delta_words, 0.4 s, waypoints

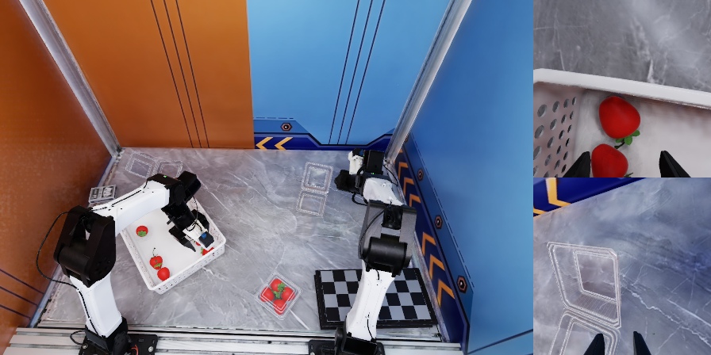R 253 826 662, -29 72 64, 93 38 0, 22. L -219 845 437, 29 93 -21, -66 4 -75, 52. Camera 920, -1 77 64, 100 1 0

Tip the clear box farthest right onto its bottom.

R down 1 near 1 tipaway 0 open 1 L right 6 up 3 ccw 1 tipright 1 close 1
